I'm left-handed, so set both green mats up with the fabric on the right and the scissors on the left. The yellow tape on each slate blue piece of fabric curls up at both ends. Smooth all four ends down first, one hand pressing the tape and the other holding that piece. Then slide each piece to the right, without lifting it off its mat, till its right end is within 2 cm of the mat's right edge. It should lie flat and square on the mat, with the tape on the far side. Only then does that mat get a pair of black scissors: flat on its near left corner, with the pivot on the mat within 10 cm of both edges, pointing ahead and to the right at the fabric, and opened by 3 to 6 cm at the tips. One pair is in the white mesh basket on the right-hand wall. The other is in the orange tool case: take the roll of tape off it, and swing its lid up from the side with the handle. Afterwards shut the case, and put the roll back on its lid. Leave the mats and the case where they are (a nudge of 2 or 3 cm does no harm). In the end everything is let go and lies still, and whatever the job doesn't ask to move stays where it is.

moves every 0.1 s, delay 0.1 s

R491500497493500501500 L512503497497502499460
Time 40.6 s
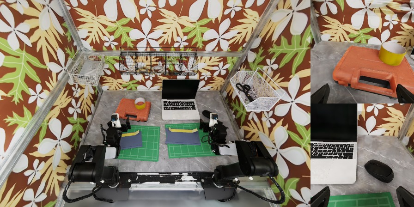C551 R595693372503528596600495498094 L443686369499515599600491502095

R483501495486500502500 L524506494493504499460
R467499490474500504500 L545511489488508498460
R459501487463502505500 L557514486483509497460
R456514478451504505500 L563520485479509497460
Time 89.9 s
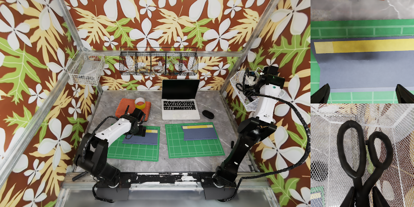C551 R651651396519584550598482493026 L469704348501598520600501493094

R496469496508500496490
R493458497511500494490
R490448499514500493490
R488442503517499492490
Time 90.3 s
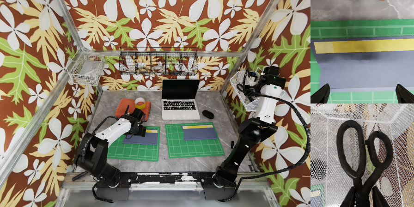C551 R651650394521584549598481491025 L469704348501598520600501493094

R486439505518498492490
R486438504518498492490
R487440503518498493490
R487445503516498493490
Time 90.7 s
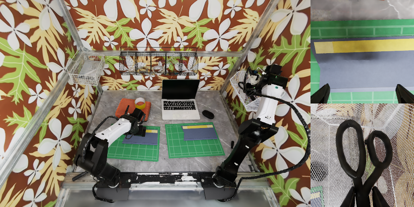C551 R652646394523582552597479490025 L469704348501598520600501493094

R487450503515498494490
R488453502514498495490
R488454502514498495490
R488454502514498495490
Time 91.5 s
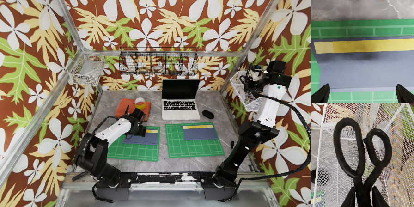C551 R648634394526574562596476489024 L469704348501598520600501493094

R502503504
R504512505
R504512505
R504512505
R504512505
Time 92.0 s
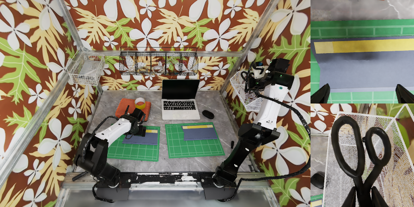C551 R647630394527571565596475488023 L469704348501598520600501493094

R503511505
R501507504
R500503502
hold
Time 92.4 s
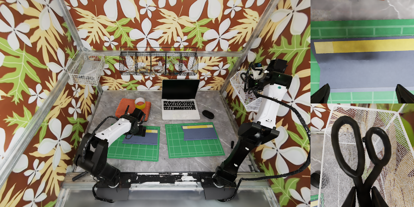C551 R648633395528573563596474488023 L469704348501598520600501493094

hold
hold
R500498501
R499497501
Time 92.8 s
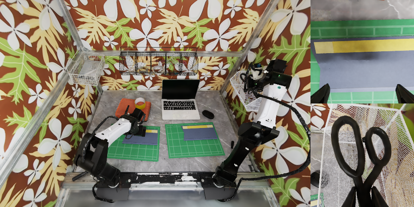C551 R648634395527573562596475488023 L469704348501598520600501493094

R499497501
R492494502
R484491503502499499490
R466490502
R448488500
R434486495502499499490
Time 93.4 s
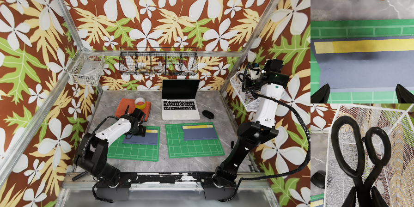C551 R643635396526574562596476489023 L469704348501598520600501493094

R432479491504499498490
R440487483505493497490
R447499477503486496490
R452517468502475496490
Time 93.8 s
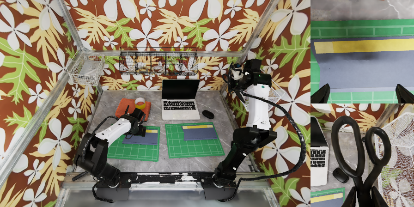C551 R619636394519576562597476499023 L469704348501598520600501493094

R452523467503464495490
R449528466504456495490
R443527468505450495490
R439528470505446495490
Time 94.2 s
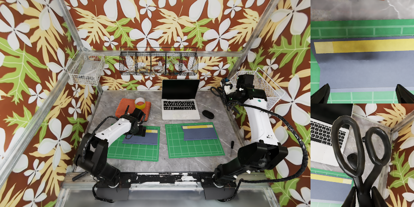C551 R607647381505579561594476523023 L469704348501598520600501493094

R436531468504444496490
R435534465503443497490
R435536461502443497490
R435537458502444498490
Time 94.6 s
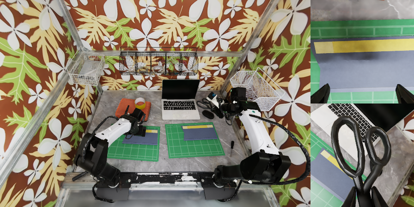C551 R589663369474580554567475570023 L469704348501598520600501493094

R435538455501444499490
R436539452500444499490
R438540451499444500490
R439542449498445500490
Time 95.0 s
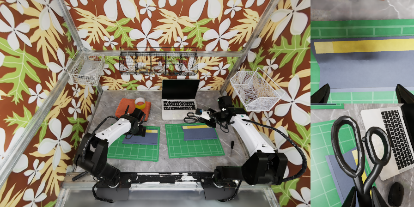C551 R571676357454582533521474594023 L469704348501598520600501493094

R441546448495446500490
R446545449494452500490
R452541451494458501490
R457537454495468502490
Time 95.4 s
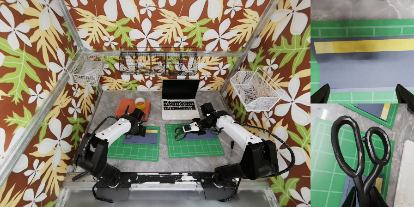C551 R554691344447585505470476592023 L469704348501598520600501493094

R460534455494476502490
R463531458494485502490
R466529462494492502490
R474527468494498502490
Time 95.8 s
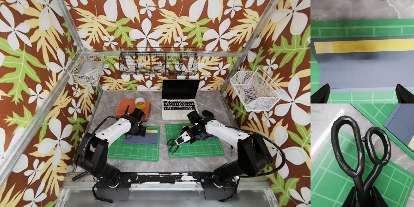C551 R542701335448585493449475582023 L469704348501598520600501493094

R479527474493501501490
R489526483493502500490
R495525489494502500490
R500522491494501499490
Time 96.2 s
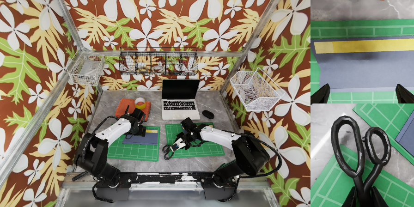C551 R535709328447584490446475581023 L469704348501598520600501493094

R502519489494500499490
R502513488494500498490
R503508487494500498490
R504506486493499498490
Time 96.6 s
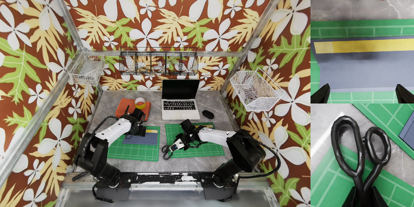C551 R534714329445583492448474582023 L469704348501598520600501493094

R505506485493499498490
R505506483492499497490
R505506483492499497490
R505505484492499497490
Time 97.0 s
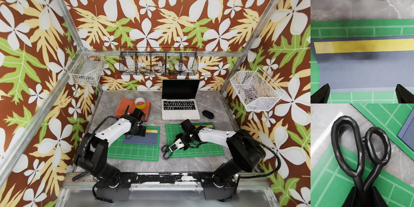C551 R533714329445583493449473582023 L469704348501598520600501493094

R504504487494499498490
R503503490495499499490
R502502492497499499490
R501501495
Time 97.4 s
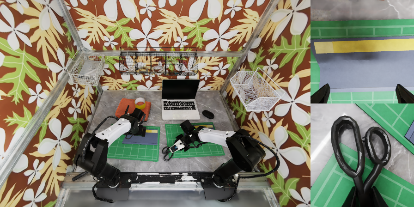C551 R534715326447584489448478583023 L469704348501598520600501493094

R501501497
R500500499
hold
hold
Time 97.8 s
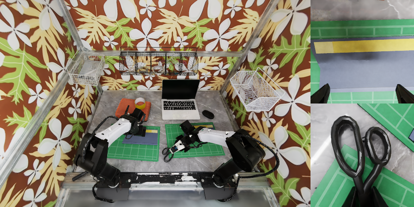C551 R535715325447584487448480583023 L469704348501598520600501493094

hold
R500500501500500500514
R500500501500500500514
R500500501500500500513
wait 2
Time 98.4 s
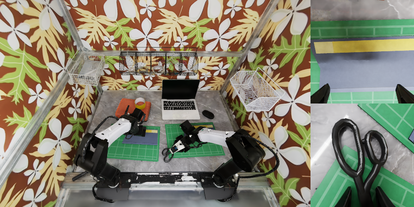C551 R534715325447584487447480583035 L469704348501598520600501493094

R501500502
R501500502
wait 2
R501490502
R500480502
R495476500504498495500
R490475498507495491500
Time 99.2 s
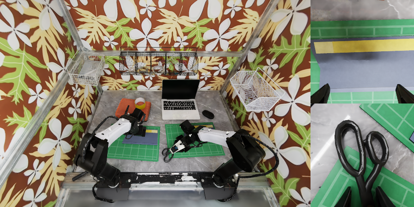C551 R534713325448584486447481583035 L469704348501598520600501493094

R485484493511492483500
R484493491512492477500
R486500491513493473500
R488504494514494470500
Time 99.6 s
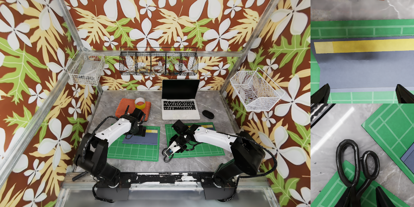C551 R526707321460591488434480572035 L469704348501598520600501493094

R494505497514496472500
R497503500513497476500
R503502503511500481500
R504501504509501486500
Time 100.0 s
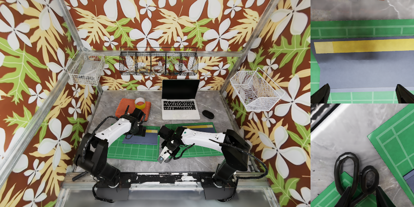C551 R520709317483599496423489563035 L469704348501598520600501493094

R506500504507502490500
R505498505505502494500
R504498505504502496500
R502498505503502498500
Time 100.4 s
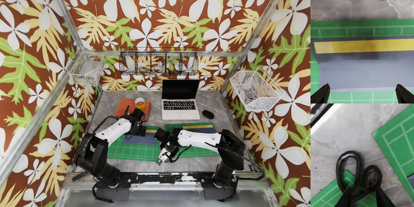C551 R521709317492600500422493562035 L469704348501598520600501493094

R501498504503502498500
R500498504503502499500
R500498504
R500499502
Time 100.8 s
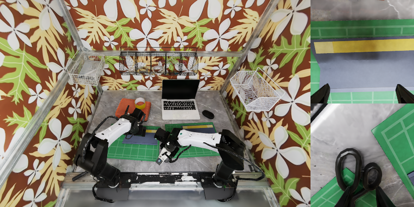C551 R522709318493600502423493563035 L469704348501598520600501493094

hold
hold
hold
hold
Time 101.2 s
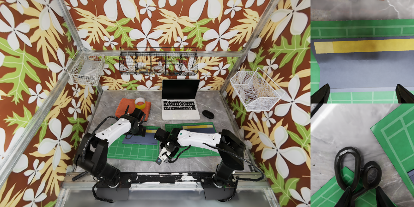C551 R522709318494600504423493564035 L469704348501598520600501493094

hold
R498506499498501498500
R498512498497502497500
R498517498496502495500
R501518497496502495500
R500514498497501496500
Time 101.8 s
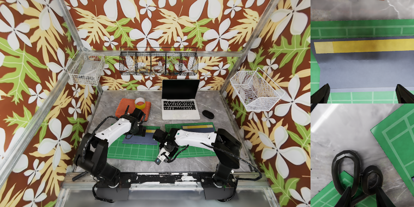C551 R521712318497600502424496565035 L469704348501598520600501493094

R500510498498501497500
R499506498
R500504498
R501502499
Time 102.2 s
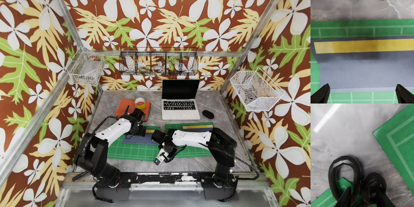C551 R521715318500600500424500565035 L469704348501598520600501493094

R501502499
R501502499
R501502499
R501502499
R501502499
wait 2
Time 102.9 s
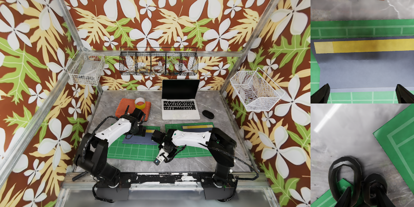C551 R521716318501600500425501566035 L469704348501598520600501493094

R501500500499500500537
R501500500499500500537
R500500500500500500521
hold
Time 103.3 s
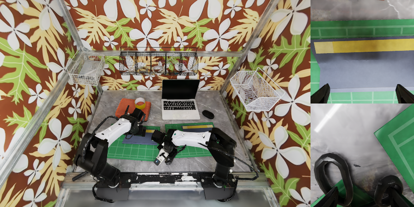C551 R521716318501600500425501566071 L469704348501598520600501493094

hold
hold
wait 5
R500500500499500500495 L500500500500500500460
R500500500500500500495 L500500500500500500460
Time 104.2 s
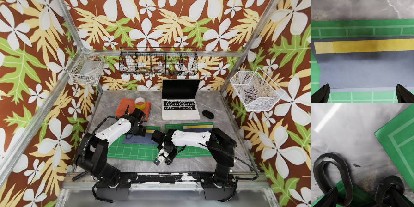C551 R521716318501600500425501566072 L469704348501598520600501493085

L500500500500499500465
L500500500500500500486
L500500500500500500492
hold
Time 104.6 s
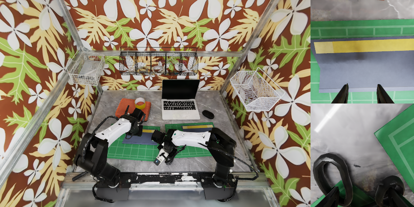C551 R521716318501600500425501566069 L469704348501598520600501493042

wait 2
R500486501 L501489506502501500500
R500471502 L503478512503502499500
R504463517 L505463522506503499500
R509461531 L506454529507504499500
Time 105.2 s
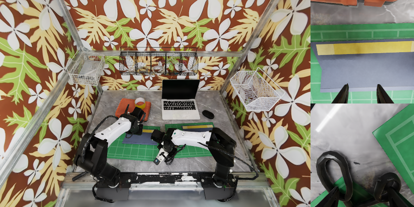C551 R521714318502600499425502566069 L469703349501598521600500493041

R516467534500507503500 L506460536507506500500
R520474532500513504500 L505470542505506501500
R522479523501525508500 L505483554505507501500
R520480521502536512500 L508489564506508500500
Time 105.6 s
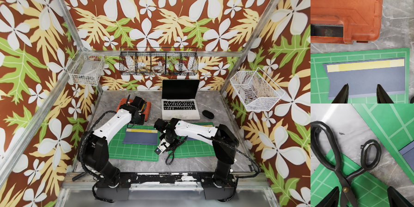C551 R524705329499600500431500573069 L474688364505595532599499488041

R520481518504545516500 L510494569507508499500
R518485517504549517500 L511495570509508499500
R514488516504549517500 L512495570510508498500
R511488518505549518500 L513494570511508498500
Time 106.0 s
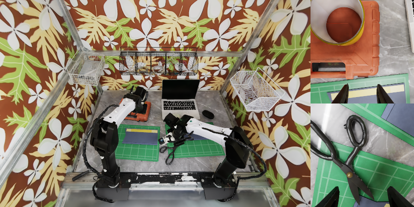C551 R531701334490599504461493592069 L476687383506593536599500484041

R510488519505549518500 L511494562510507498500
R511487520506549518500 L509495553508507498500
R511487521506549518500 L506496538506505499500
R512487523507549518500 L504496529505504499500
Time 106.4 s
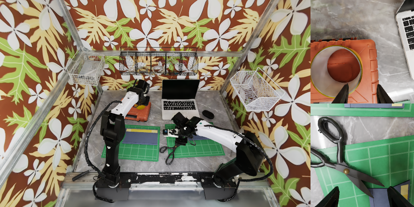C551 R537698337481597514514489598069 L480686404510589544597500477041

R513487524507549517500 L501498515502503499500
R515486525507550517500 L499499508
R516485526508550517500 L497500504
R517485526508551516500 L497501503
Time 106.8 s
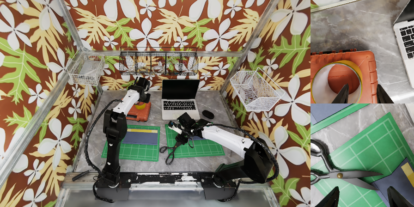C551 R542696341478594526557491582069 L481686409512588546597500475041

R515486524508545515500 L497501504
R514487523508540513500 L498501503
R512489519508532510500 L499501502
R510490517508525508500
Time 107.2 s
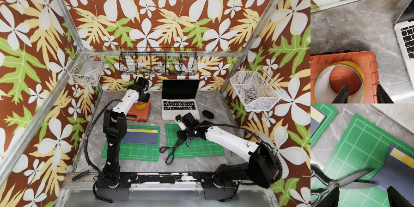C551 R546695345481591536585497552069 L480686409512588546597500475041

R507491514507517506500
R505491512507511504500
R503491511507507503500
R503491511507505503500
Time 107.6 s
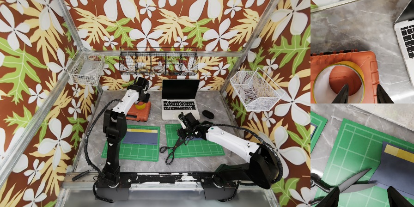C551 R547694346483591539592500540069 L480686409513588546597500474041

R502491511507504503500
R502491511507504502500
R502493509506503502500
R501496506504502501500
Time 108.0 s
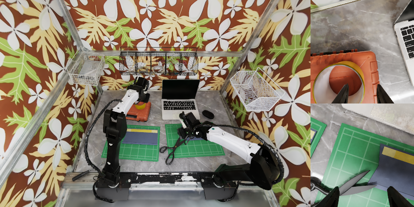C551 R548693347483589543593500537069 L480686409513588546597500474041

R501499503
hold
hold
hold
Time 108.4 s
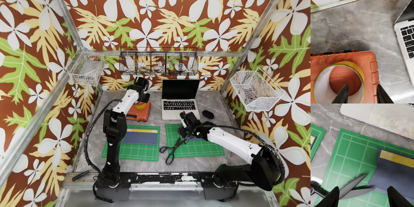C551 R548692349483587546593500535069 L480686409513588546597500474041

hold
L501506502500500501500
L501513503498500501500
L501523503496500502500
L501531502495500502500
L500528500495500502500
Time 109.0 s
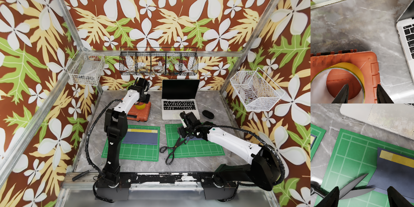C551 R548692349483587546594500535069 L481690410512589544597500474041

L500521499496500501500
L500512499
L500506499
L500503499
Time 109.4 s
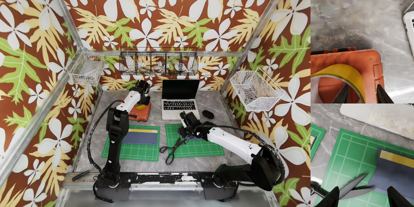C551 R548692349483587546594500535069 L481696410511591540597500474041

L500502499
L500502499
L500502499
L500503499
L500503499
L500503499
L500503498
L500503498
L500502498
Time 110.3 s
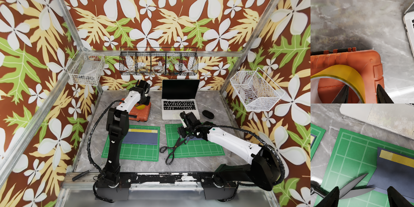C551 R548692349483587545594500535069 L481697410511591540597500474041

hold
hold
hold
L500500500500500500460
L500500500500500500460
